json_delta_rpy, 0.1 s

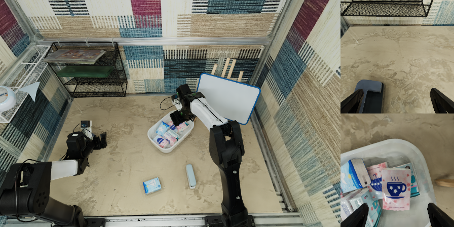R 475 -129 96, 29 16 -94, 47 -88 0, 84. L 399 310 92, 89 0 -45, -1 -100 -1, 93. Camera -107 -63 886, 62 -1 -78, -2 -100 -1

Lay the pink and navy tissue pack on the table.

{"right": {"position": {"x": 0.0, "y": 0.2, "z": -1.9}, "grip": 0.89}}
